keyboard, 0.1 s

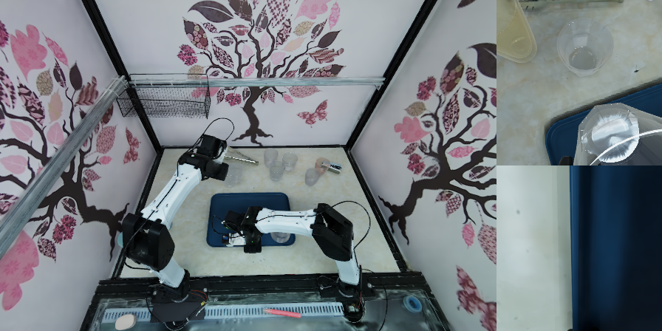R 22 851 287, 1 100 1, -2 -1 100, 7. L -110 656 521, 18 83 53, 95 0 -32, 8. Camera 878, 1 76 65, 100 -1 0

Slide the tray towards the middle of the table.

R> x7 L> x8
